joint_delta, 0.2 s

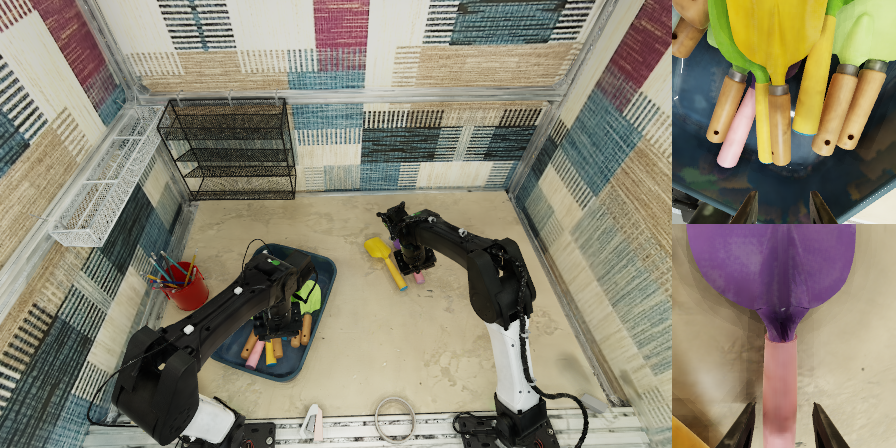R joints 25 126 98 -60 19 14, 414 -176 28, 15 -27 -95, 15 -94 30, 42. L joints -32 84 64 -75 -4 -40, 194 198 105, -6 11 -99, 15 -98 -12, 37. Camera -116 64 876, 64 -1 -77, -3 -100 -1

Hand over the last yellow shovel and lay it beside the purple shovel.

R502493513482496503501 L432577519478425393493
